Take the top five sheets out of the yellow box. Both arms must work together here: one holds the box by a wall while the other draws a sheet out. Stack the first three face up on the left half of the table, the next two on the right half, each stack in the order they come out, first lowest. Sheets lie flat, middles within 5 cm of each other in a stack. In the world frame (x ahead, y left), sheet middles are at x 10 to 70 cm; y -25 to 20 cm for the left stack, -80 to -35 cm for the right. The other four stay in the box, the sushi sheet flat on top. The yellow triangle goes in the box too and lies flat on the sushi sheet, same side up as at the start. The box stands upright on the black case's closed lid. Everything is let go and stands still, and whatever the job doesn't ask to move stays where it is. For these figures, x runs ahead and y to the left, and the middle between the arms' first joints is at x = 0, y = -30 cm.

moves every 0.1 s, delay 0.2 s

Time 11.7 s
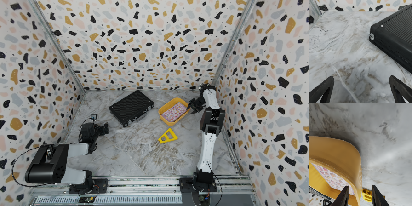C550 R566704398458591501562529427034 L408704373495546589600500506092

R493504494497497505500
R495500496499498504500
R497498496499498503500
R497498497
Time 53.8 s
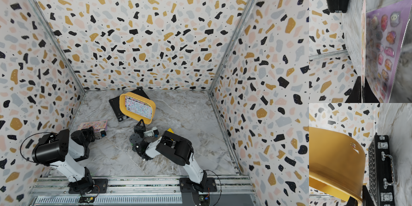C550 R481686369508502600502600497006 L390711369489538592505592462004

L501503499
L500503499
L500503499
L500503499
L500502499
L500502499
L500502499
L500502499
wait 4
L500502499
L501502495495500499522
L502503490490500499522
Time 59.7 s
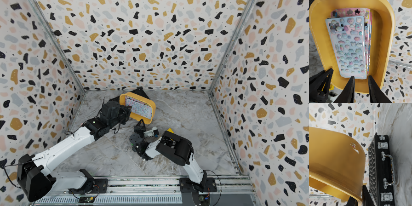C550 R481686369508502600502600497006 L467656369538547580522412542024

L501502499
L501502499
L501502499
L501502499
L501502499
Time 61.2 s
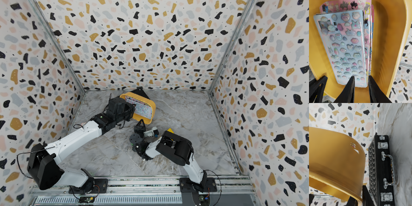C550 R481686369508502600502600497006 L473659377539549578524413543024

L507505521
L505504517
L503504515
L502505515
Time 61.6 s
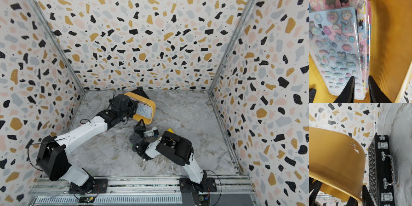C550 R481686369508502600502600497006 L476661383539548578523412542024

L501505513
L500506511
L499507507
L497509504
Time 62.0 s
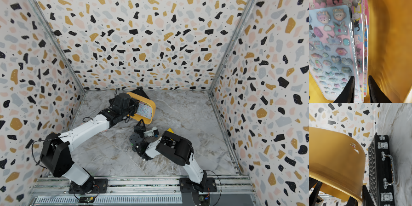C550 R481686369508502600502600497006 L477661386540548579523412542024

L496513503
L495518501
L494522499
L493523497
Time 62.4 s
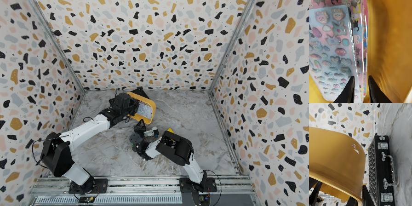C550 R481686369509502600502600497006 L478661386540547579522412541024

L493520497
L493518496
L492514496
L492514495
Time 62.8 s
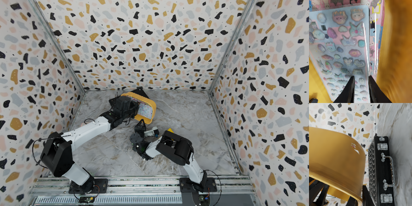C550 R482687369509503600502600497006 L477666386540547579523412541024

L492514494
L491514494498498501500
L490514492497499502500
L490513490497499502500
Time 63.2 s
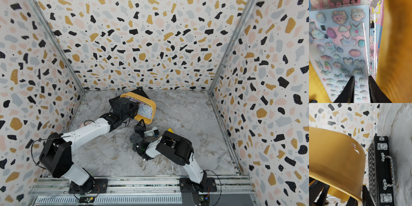C550 R482687369509503600502600497006 L477666385541544580521410539024

L489513486497499502500
L487513484497499502500
L487513482496499502500
L487514482496499502500
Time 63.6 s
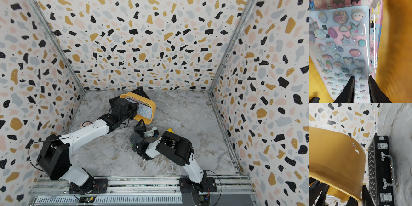C550 R481687369508503600502600497006 L476666383541544580521410538024

L488515482496499503500
L488516481496499503500
L488518481496498503500
L487519481496498503500
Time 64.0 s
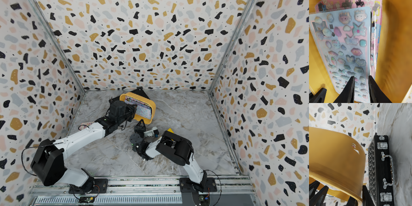C550 R481687369508503600502600497006 L473665379541543580520410538024

L487520482495498503500
L488521483495498502500
L490521487495498502500
L492520491495498502500
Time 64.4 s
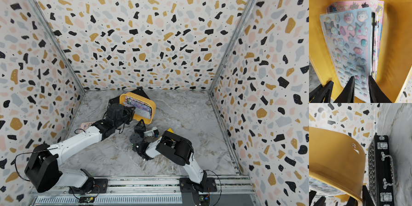C550 R481687369508503600502600497006 L471665375541543581521410537024

L494517495495498502505
L494515496495498502505
L495512497495498502516
L496508498496498502513
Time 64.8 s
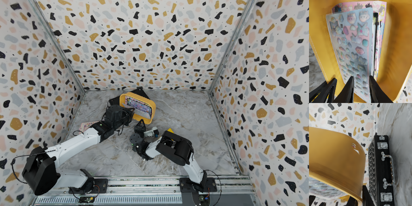C550 R481686369508503600502600497006 L470666373541543580521410538027

L498504500496498502520
L499498502498498501513
L499496503498497500513
L498500503498497500506
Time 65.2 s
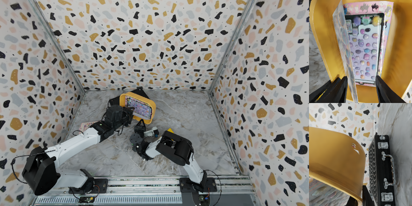C550 R481686369508502600501600498006 L470666373540546579522411540051

L498505502497497501500
L497508502497498501500
L497510501492497504500
L497512500487497506500
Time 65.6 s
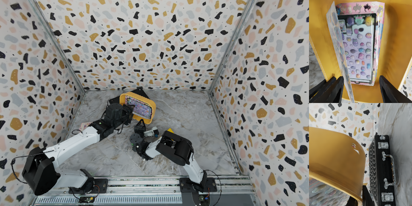C550 R481686369508502600501600498006 L470664373541545580522411539060

L498513499482498508492
L495518497479497510492
L494525494477498511491
L493529491476498512495
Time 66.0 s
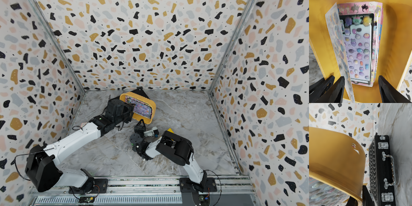C550 R481686369509502600501600498006 L471662374538552576525415546055

L493530490475498512493
L492529490475498512495
L491527489475498512493
L490528488474498512495
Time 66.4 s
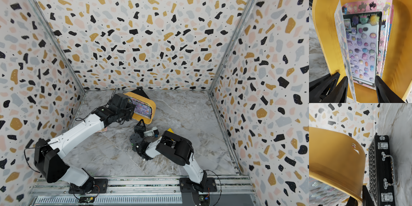C550 R481686369509502600501600497006 L471663374533568566533426559045

L489525488479497510500
L488523489485497507500
L487521489489497505500
L490517493492497504500
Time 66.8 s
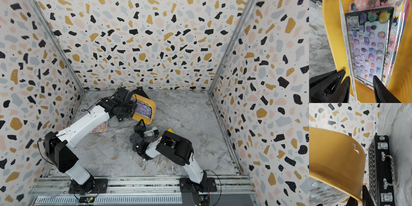C550 R481686369509502600502600497006 L472665374527580554539440570039

L491514495494497503500
L492513497495497502500
L494511498496497502500
L496510499497498502500
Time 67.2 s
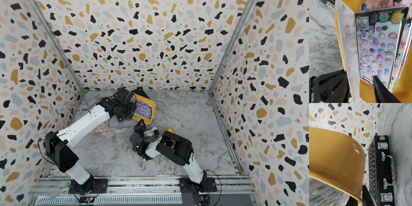C550 R481686369509502600502600497006 L470667372525583550540444573039

L498509499497499502500
L499506499
L499503499
hold
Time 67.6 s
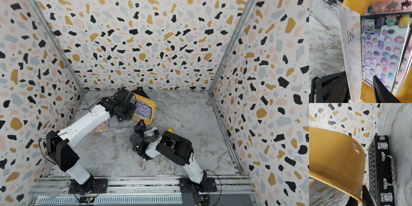C550 R481686369509502600502600497006 L469669371523585548539447576039

hold
hold
L499500500501500500461
L499500500501500500461
L500499501501500500483
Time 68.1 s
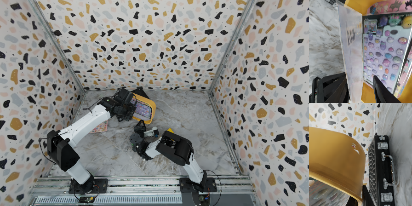C550 R481686369509502600502600497006 L469670371523585547539448576028

L500496502
L500496502
L500496502
L500496501
